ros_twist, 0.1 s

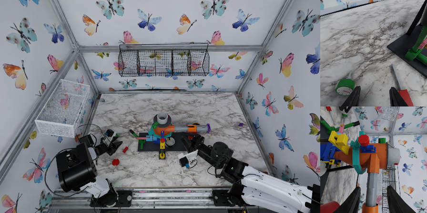R 219 -53 238, 69 72 -13, 12 6 99, 46. L 298 315 51, 67 -59 -46, -66 -75 2, 45. Camera -114 60 881, 63 0 -77, -1 -100 0

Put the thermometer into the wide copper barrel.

right_twist: {linear: {x: 0.000, y: 0.000, z: 0.000}, angular: {x: 0.00, y: 0.00, z: 0.00}}
right_gripper: {position: 0.046}
left_twist: {linear: {x: 0.003, y: 0.057, z: -0.027}, angular: {x: -0.02, y: 0.04, z: 0.16}}
left_gripper: {position: 0.045}
